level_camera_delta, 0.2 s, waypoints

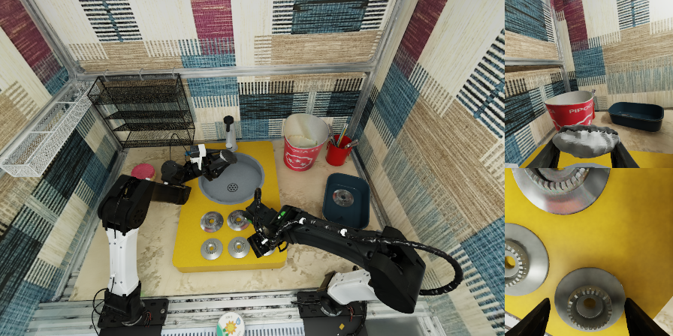R 22 768 323, -17 96 23, 84 1 55, 71. L -107 616 569, 93 -27 24, 28 16 -94, 45. Camera 853, -2 77 64, 100 2 0

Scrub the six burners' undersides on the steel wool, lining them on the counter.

R515456490501502497500 L500500500500501501495
